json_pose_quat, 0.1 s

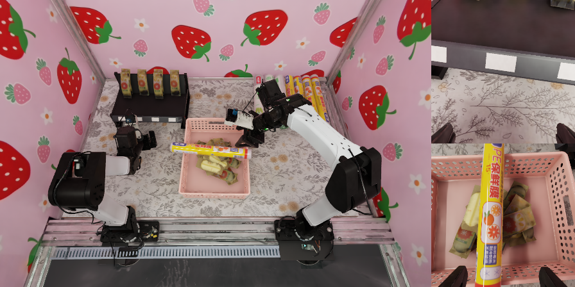R 281 -81 191, 9 61 -79, 99 -11 3, 68. L 378 318 61, 85 9 -52, 11 -99 1, 94. Camera -167 -3 889, 51 1 -86, -1 -100 -1
{"right": {"position": [0.281, -0.081, 0.191], "rotation": [0.207, -0.700, -0.636, -0.250], "gripper": 0.068}, "left": {"position": [0.378, 0.318, 0.061], "rotation": [0.023, -0.870, -0.051, -0.491], "gripper": 0.094}}

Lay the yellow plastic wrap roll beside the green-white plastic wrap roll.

{"right": {"position": [0.271, -0.072, 0.194], "rotation": [0.232, -0.681, -0.654, -0.235], "gripper": 0.067}}
